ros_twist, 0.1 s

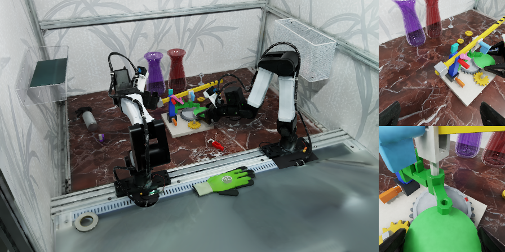R 298 -46 63, 72 59 -36, 64 -77 0, 83. L 248 219 219, 70 -54 -46, -61 -79 0, 93. Camera -805 397 861, 76 -26 -60, -32 -95 0

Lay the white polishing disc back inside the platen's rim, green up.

right_twist: {linear: {x: 0.016, y: 0.012, z: -0.002}, angular: {x: 0.00, y: 0.00, z: 0.00}}
right_gripper: {position: 0.042}
left_twist: {linear: {x: 0.000, y: 0.000, z: 0.000}, angular: {x: 0.00, y: 0.00, z: 0.00}}
left_gripper: {position: 0.094}
